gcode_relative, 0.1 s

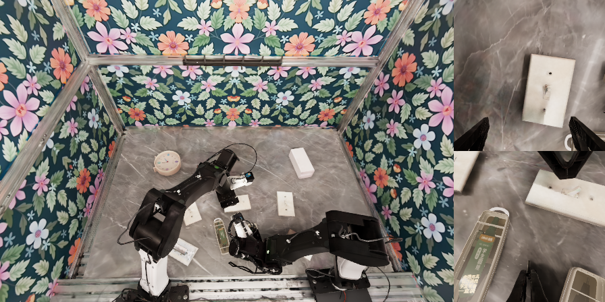R 186 16 26, 67 26 -69, 38 -92 2, 5. L 328 33 83, 15 -32 -93, -98 -19 -9, 87. Camera -108 106 923, 61 -8 -79, -11 -99 2

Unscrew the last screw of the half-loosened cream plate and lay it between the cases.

T1 G91 G1 X-0.1 Y-0.3 Z-0.2 A0.0 B-0.2 C0.1 S0.0
T2 G91 G1 X0.2 Y-0.1 Z-2.0 A0.6 B0.5 C-0.8 S86.4
